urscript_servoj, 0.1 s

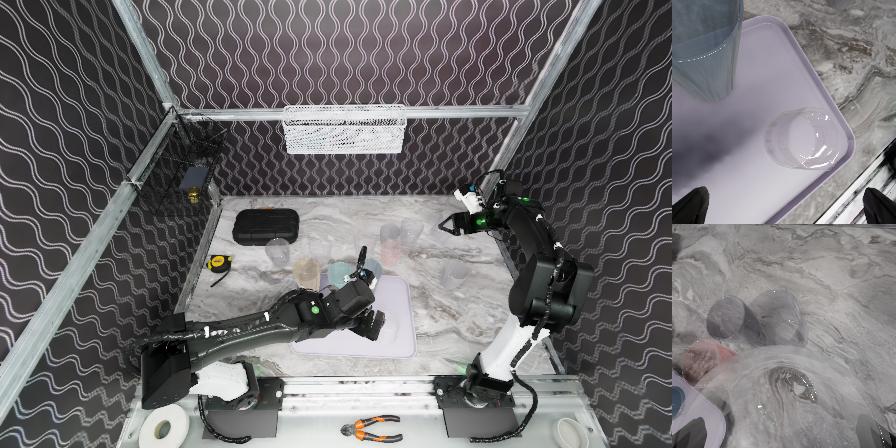R joints -14 106 91 -52 -38 -25, 442 -311 183, 46 51 -72, 41 -85 -34, 83. L joints -67 77 54 -29 -5 -34, 162 -20 155, 34 -53 -78, -55 -78 29, 93. Camera -123 58 881, 63 0 -77, -1 -100 -1
servoj([-0.2449, 1.8463, 1.5956, -0.9018, -0.6560, -0.4330]) # right
rq_move(29) # right
servoj([-1.1635, 1.3378, 0.9485, -0.5014, -0.0942, -0.5870]) # left
rq_move(2) # left

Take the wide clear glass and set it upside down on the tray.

servoj([-0.2072, 1.7132, 1.4530, -0.7690, -0.7840, -0.2089]) # right
rq_move(40) # right
servoj([-1.0739, 1.2518, 0.8917, -0.3815, 0.0549, -0.6137]) # left
rq_move(0) # left
